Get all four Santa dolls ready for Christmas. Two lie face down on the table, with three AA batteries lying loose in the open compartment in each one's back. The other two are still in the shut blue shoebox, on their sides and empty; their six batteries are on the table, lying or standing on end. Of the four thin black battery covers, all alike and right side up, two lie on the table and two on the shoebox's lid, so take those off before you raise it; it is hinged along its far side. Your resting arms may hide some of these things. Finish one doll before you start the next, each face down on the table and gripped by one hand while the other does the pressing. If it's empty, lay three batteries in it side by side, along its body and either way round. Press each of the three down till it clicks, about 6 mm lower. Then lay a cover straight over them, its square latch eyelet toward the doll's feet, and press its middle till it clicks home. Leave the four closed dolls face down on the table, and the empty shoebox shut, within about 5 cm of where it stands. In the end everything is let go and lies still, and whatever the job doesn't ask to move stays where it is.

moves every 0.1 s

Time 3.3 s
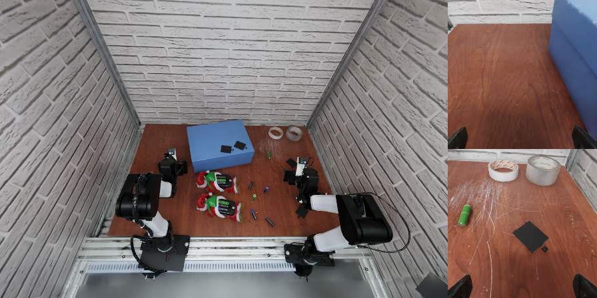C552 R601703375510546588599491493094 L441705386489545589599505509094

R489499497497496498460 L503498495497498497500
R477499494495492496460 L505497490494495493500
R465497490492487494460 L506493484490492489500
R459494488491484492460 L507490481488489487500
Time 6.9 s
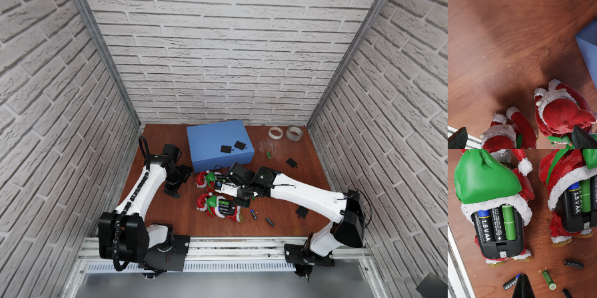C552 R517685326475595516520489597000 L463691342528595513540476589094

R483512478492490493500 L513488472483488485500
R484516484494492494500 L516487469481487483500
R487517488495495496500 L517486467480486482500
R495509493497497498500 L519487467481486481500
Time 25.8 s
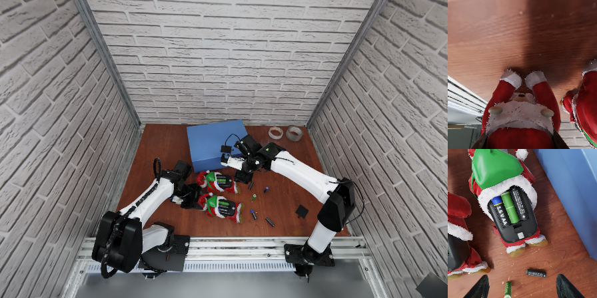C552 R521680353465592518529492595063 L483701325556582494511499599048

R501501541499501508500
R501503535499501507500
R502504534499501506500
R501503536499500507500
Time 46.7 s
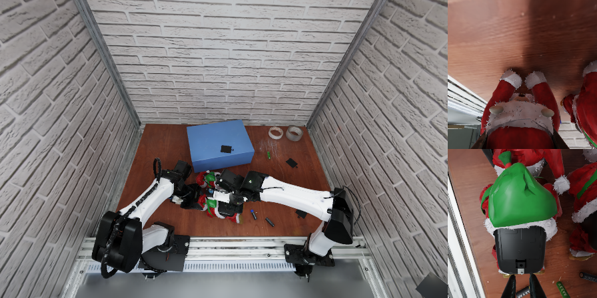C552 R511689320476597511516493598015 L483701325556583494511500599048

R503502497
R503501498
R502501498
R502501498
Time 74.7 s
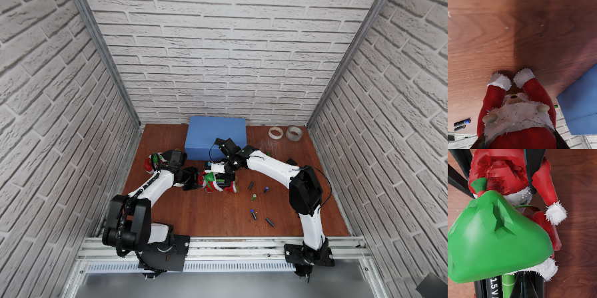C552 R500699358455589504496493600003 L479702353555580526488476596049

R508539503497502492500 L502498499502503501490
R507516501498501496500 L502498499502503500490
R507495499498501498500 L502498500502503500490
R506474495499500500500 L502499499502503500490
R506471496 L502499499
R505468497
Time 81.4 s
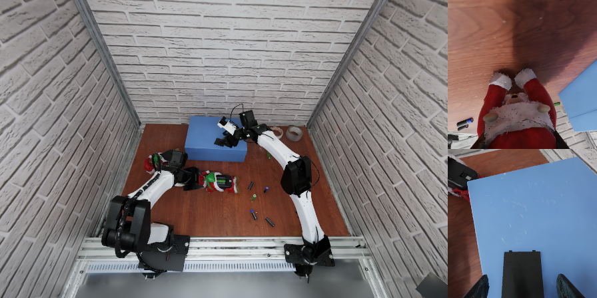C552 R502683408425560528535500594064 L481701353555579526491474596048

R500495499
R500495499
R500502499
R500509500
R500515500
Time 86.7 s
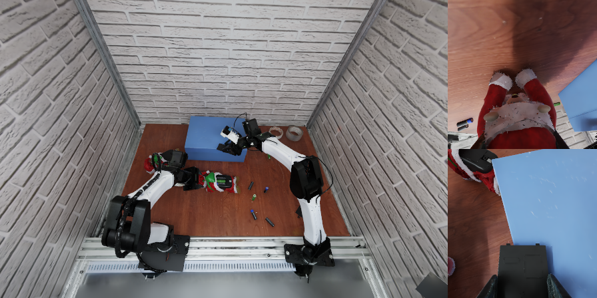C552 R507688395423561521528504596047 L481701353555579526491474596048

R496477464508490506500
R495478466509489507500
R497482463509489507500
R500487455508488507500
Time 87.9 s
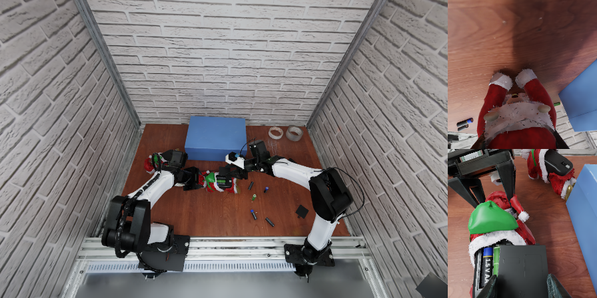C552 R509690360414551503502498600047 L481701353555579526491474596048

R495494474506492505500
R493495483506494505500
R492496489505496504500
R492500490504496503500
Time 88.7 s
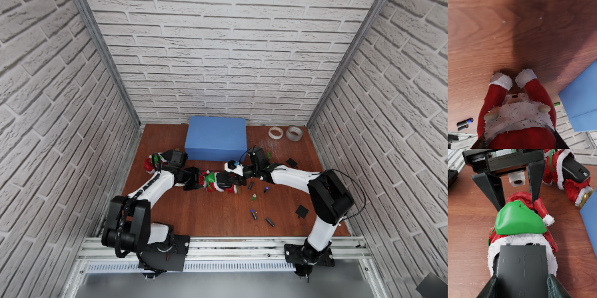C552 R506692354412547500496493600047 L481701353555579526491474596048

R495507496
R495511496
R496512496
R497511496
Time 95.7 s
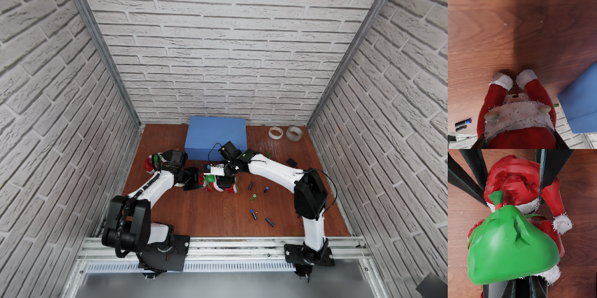C552 R499697356454588510496487599015 L480702353555579527489475596048

R517570503496504486500
R519570502495505486500
R520570502495505486500 L502499499501503500490
R520570502495505486500 L502499499501503500490
R520570501495504485500 L502499499501503500490
R520570501495504485500 L502499499501503500490
R520570501495504485500 L502499499
R520569501495504485500 L502499499
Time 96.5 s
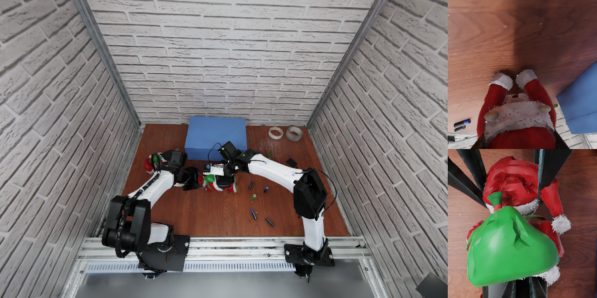C552 R499697356453588510496486599015 L480702353554579527489475596048

R520569501495505486500
R520569502495505486500
R520569502495505485500
R520570501495504485500
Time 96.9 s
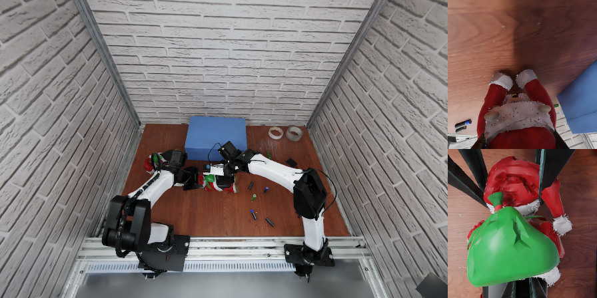C552 R499697356453588510495486599015 L480702354554580527490474596048

R520569502495504485500
R520569502495505485500
R500500500500500500500
hold
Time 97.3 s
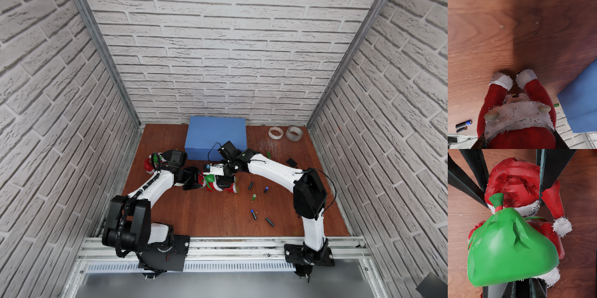C552 R499697356453588509495487599015 L480701354554579527492473596048

R502504502
R502506503 L501501498497498499490
R505497504500502498500 L500501497496497499490
R507488505500502498500 L500501497496497498490
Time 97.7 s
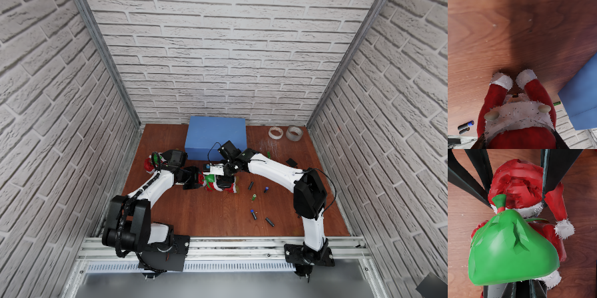C552 R499696356454588509495487599015 L480701354555579527495471595048

R511488502500502494500 L500501497496497499490
R515491498500502491500 L498502498496495499490
R520497494499503487500 L497502500497495500490
R522500493498503486500 L496502501497495500490
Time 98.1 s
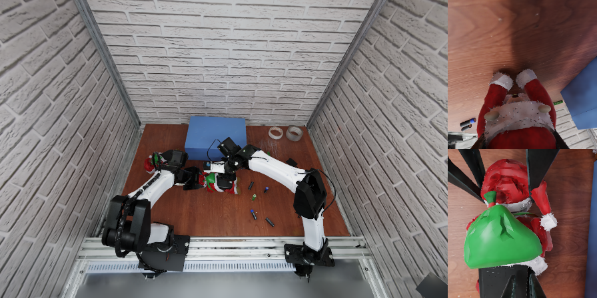C552 R502692356460591511496486599014 L481701353556579526494473596048

R518501494498503489500 L497501501498496500490
R516502494498502490500 L497501502499497500490
R516503495498502491500 L497501502
R514502496498502492500 L498501502
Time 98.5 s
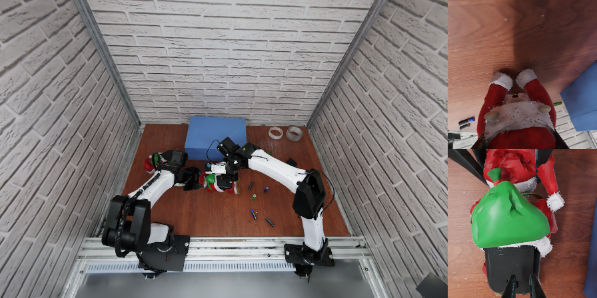C552 R506692355469594511496488599014 L481701353556579525492475596048

R512501496499502493500 L498501502
R512500496499502493500 L498501502
R512500496499502492500 L498501502
R510500497499502494500 L498501502
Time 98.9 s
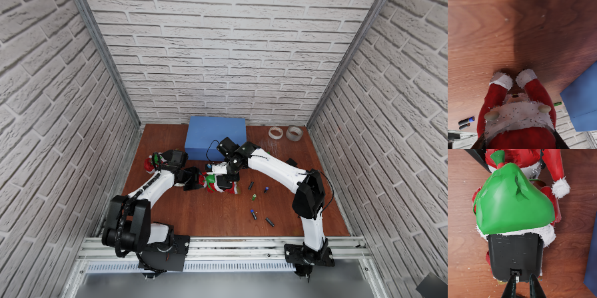C552 R508691354474596511496488599014 L481701353556579525492475596048

R508501497499502496500 L499501502
R506503497499502497500 L499501502
R504502498 L499501502
R503502498 L499500502
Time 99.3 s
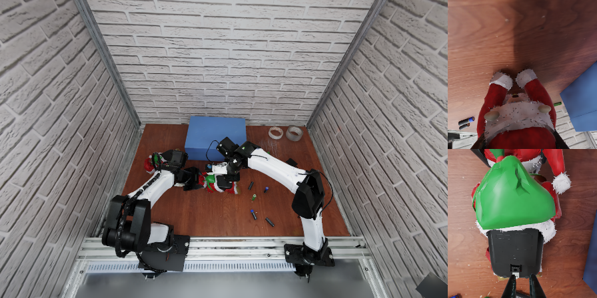C552 R509691354476597511496488599014 L481701353556579525492475596048

R503502499 L499500502
R503501499
R502501499
R502501499
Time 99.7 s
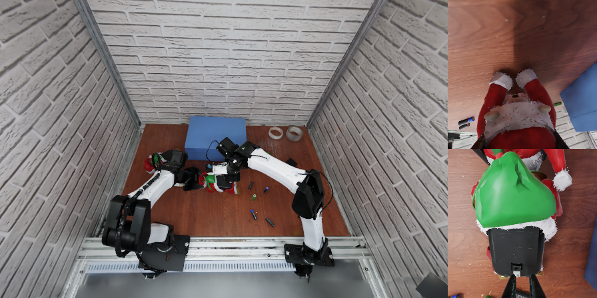C552 R509691354477597511497488599014 L481701353556579525492475596048

hold
hold
hold
R493502497500500503500
R485504495501500506500
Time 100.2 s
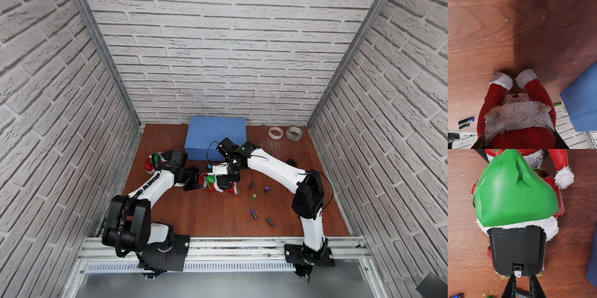C552 R509692353478597511498489599014 L481701353556579525492475596048

R482505494501500507500
R478501496502500509500
R482498500502500509500
R486498503502500507500
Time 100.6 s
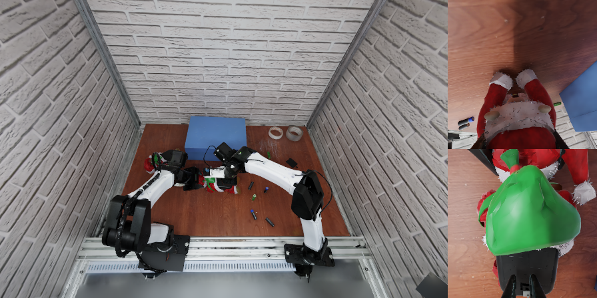C552 R506696352475596511498488599014 L481701353556579525492475596048

R490498503502500506500
R491498502501500505500
R492500501501499504500
R492501501501499504500
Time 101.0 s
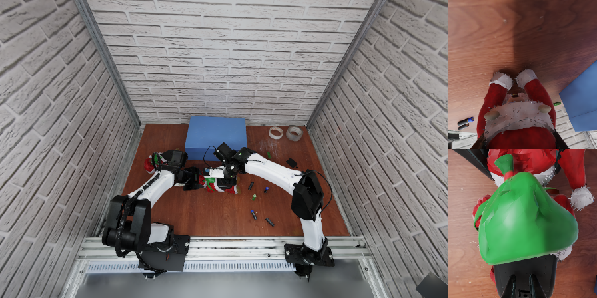C552 R505697352474596512499487599014 L481701353556579526492475596048

R492504501500499504500
R493506501500499503500
R493508499499499502500
R494512497
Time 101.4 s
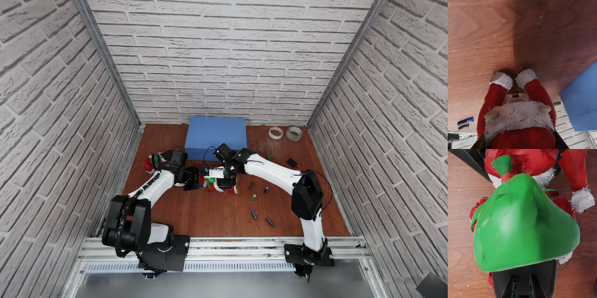C552 R504698353473595513499487599014 L481701353556579526492474596048

R494525495496498499500
R495538492494498498500
R495548490493498496500
R496558488492498495500
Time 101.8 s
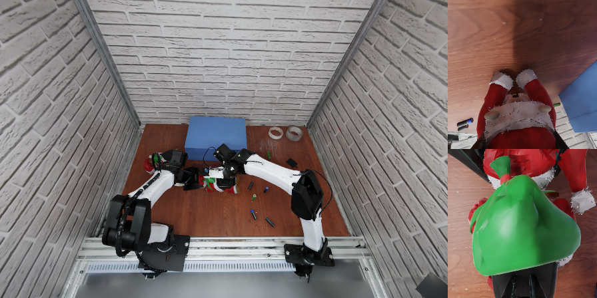C552 R504698353472595513500486599014 L480702353555579526491475596048

R496561487491498494500
R497564486490497493500
R497565486490497493500
R497565486490497493500
R497564486490497493500
R497563486490497493500
R497562486490497493500
R497561486491497493500
R497561486491497494500
R497561486491497494500
R497562486490497493500
R497564486490497493500
R497563486490497493500
R497561486491497493500
R497562486491497493500
R497562486491497493500
R500500500500500500500
hold
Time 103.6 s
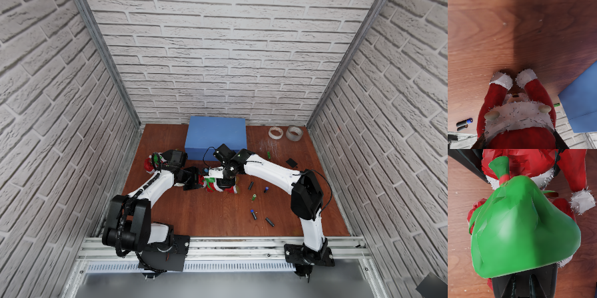C552 R504698353472595514500486599014 L480702353555579526491474596047

R500505499
R499507500
R498498499
R498489497
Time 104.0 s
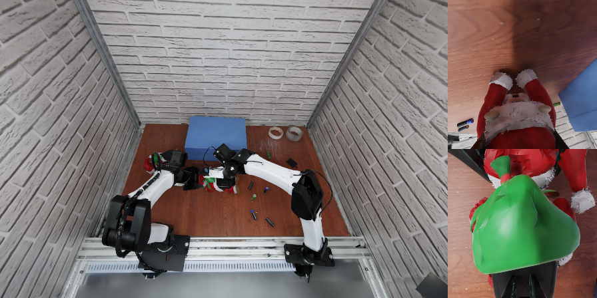C552 R504698353472595513500486599014 L480701353555579526492473596047

R506484497499499497500
R514481499499500495500
R517483500499500495500
R517485500499500495500
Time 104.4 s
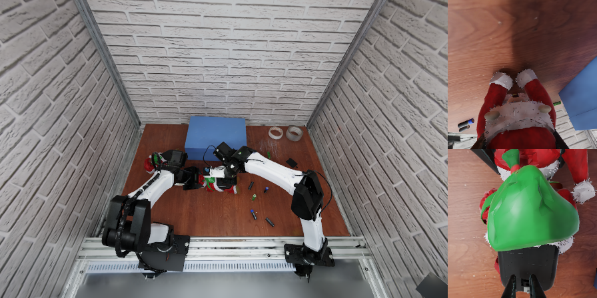C552 R507695351477597511499489599014 L480701353555579527493473596047

R512487500500499497500
R507487503
R504488504
R501487506503499502500
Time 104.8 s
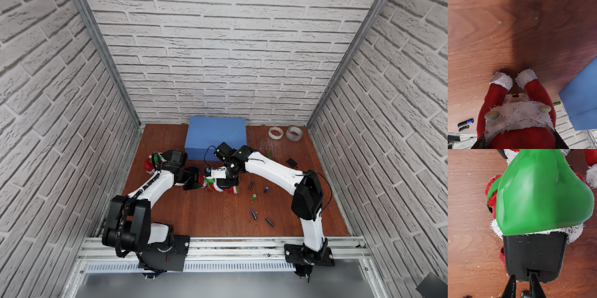C552 R509695350481598509499490600014 L480701353555579527493473596047

R500487506503499502500
R500487506503499502500
R500488506503499502500
R500491504
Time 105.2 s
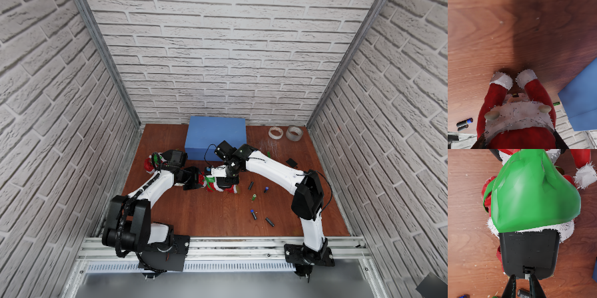C552 R509693351480597510498489599014 L480701353555579527492474596047

R500493501
R499494500
R499495500
R499497500
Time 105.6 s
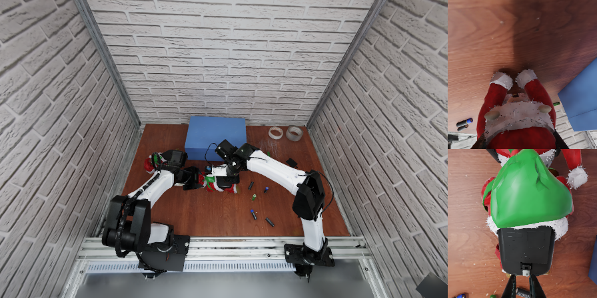C552 R509692352479597512498488599014 L480701353555579527491474596047

hold
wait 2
R490502500500499504500
R481503500501499507500
R478505500501499508500
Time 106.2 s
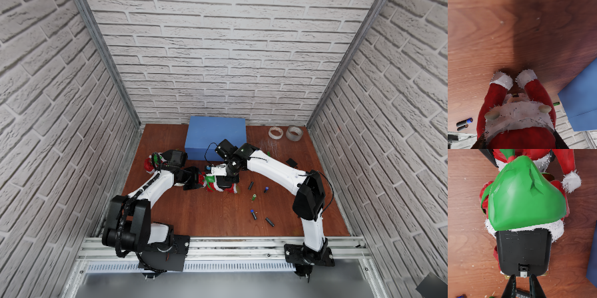C552 R508691353477596513498486599014 L480701353555579527491474596047

R477508501500499509500
R482512499499499507500
R486516497498499504500
R491518496497499502500
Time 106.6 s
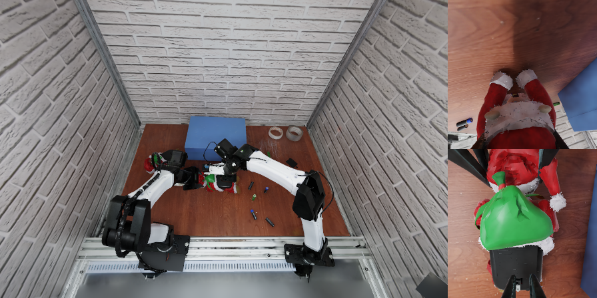C552 R504691354471594515498483599014 L480701353555579527491474596047

R492518495497500501500
R493521494496500501500
R494523494496500500500
R494524495496500500500
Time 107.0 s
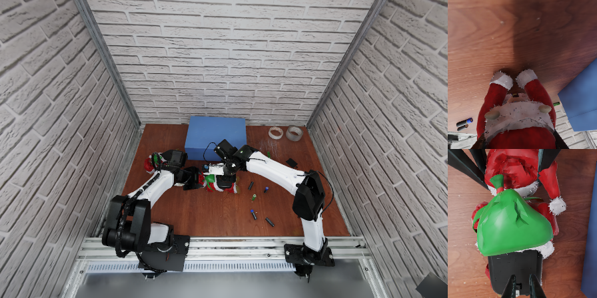C552 R503692355470594516499483599014 L480701353555579527491474596047

R493525496496500500500
R494529494495499499500
R495532491494499498500
R496545489492499496500
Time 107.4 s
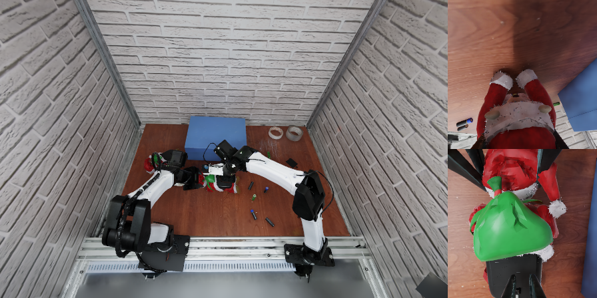C552 R503693355469594516499483598014 L480701353555579526491474596047

R496557487490499494500
R495565487490499493500
R496566486490499493500
R497563486490499493500
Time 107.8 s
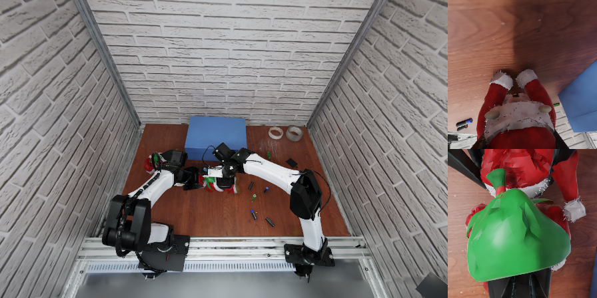C552 R502698354471595514498484599014 L480702353555579526491475596047

R497562486490499493500
R498562485490499493500
R498562485490499493500
R498562485490499493500
R498562485490499493500
R498562485490499493500
R498562485490499493500
R498561485490499493500
R498562485490499493500
R498562485490499493500
R498562485490499493500
R498562485490499493500
R498561485490499493500
R500500500500500500500
hold
R499503499
